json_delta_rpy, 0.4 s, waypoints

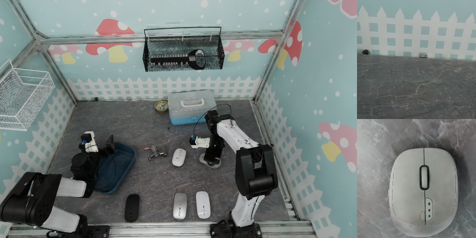R 309 -240 79, -4 0 -100, 94 -33 -4, 90. L 373 279 142, 100 -4 -5, -3 -100 7, 93. Camera -120 -81 888, 63 0 -78, -1 -100 -1

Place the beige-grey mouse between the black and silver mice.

{"right": {"position": {"x": 3.7, "y": -0.2, "z": -66.2}, "rotation": {"roll": -0.5, "pitch": -1.1, "yaw": 0.5}, "grip": 0.96}, "left": {"position": {"x": 0.0, "y": 0.0, "z": 0.1}}}
